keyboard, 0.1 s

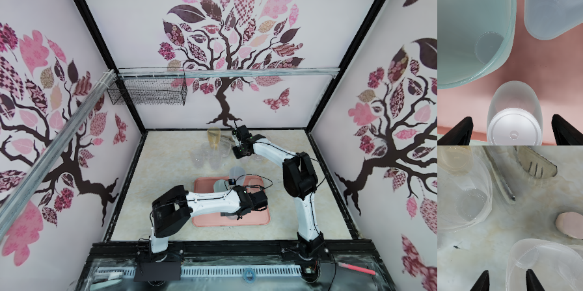R 108 799 616, -13 87 47, 91 -8 40, 36. L 53 813 313, -11 92 37, 99 6 16, 80. Camera 896, -1 77 64, 100 1 0

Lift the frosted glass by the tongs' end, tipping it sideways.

R> r2 x6 L> d1 r15
